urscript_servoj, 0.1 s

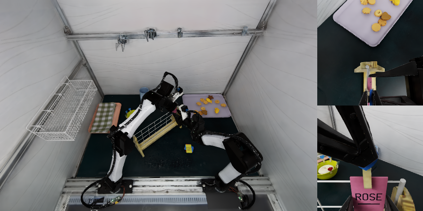R joints 26 93 39 49 -12 -1, 402 -71 191, 79 61 -10, 61 -79 0, 36. L joints -40 122 131 -59 8 11, 407 -57 257, 40 -52 -76, -80 -60 -1, 6. Camera -121 33 895, 64 1 -77, -1 -100 -2
servoj([0.4509, 1.6288, 0.6818, 0.8468, -0.2074, -0.0180]) # right
rq_move(158) # right
servoj([-0.6960, 2.1216, 2.2927, -1.0384, 0.1475, 0.1960]) # left
rq_move(239) # left

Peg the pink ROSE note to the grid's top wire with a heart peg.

servoj([0.4509, 1.6361, 0.6786, 0.8502, -0.2073, -0.0209]) # right
rq_move(187) # right
servoj([-0.6949, 2.1138, 2.2481, -1.0075, 0.1462, 0.1949]) # left
rq_move(255) # left
